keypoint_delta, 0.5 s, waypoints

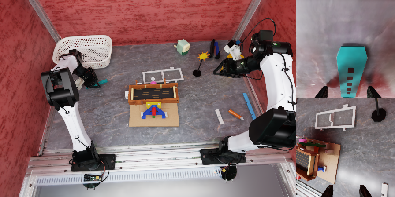R 297 589 457, -47 81 34, 88 44 16, 31. L -324 815 568, 32 94 12, -36 0 93, 51. Camera 831, -2 87 49, 100 2 0

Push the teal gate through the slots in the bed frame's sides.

R500500500496498499504502501 L500501502519500452482500546
